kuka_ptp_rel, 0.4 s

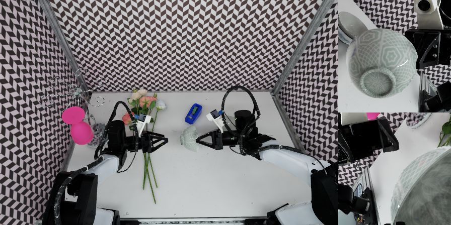R joints 21 84 47 5 -60 22, 282 -35 201, 9 96 -27, 61 -27 -74, 2. L joints -7 81 33 32 69 -30, 291 108 201, 21 -97 -11, -66 -22 72, 66. Camera -111 82 873, 62 0 -78, -1 -100 -1

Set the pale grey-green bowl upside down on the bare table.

R: PTP_REL {A1 0.02, A2 -0.06, A3 0.12, A4 -0.21, A5 0.04, A6 -0.21}
R: GRIP(0.0)
L: PTP_REL {A1 -0.01, A2 0.00, A3 0.01, A4 0.05, A5 0.14, A6 -0.04}
L: GRIP(66.4)
